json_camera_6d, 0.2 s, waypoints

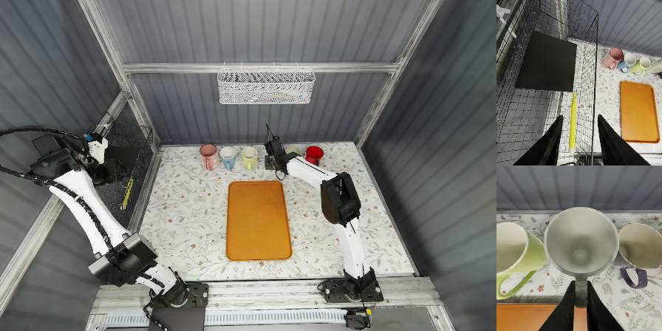R 126 -19 1038, 0 -6 100, 100 -1 0, 12. L -421 23 687, 3 0 100, 98 -20 -3, 45. Camera 901, -1 -63 -78
{"right": {"position": [0.126, -0.019, 1.038], "rotation": [-0.011, -0.998, -0.063, 1.000, -0.010, -0.003], "gripper": 0.012}, "left": {"position": [-0.421, 0.023, 0.687], "rotation": [-0.198, -0.980, 0.009, 0.980, -0.198, -0.027], "gripper": 0.045}}

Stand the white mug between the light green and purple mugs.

{"right": {"position": [0.125, -0.015, 1.044], "rotation": [-0.011, -0.998, -0.063, 1.000, -0.011, 0.000], "gripper": 0.000}, "left": {"position": [-0.422, 0.023, 0.689], "rotation": [-0.195, -0.981, 0.021, 0.980, -0.196, -0.025], "gripper": 0.019}}
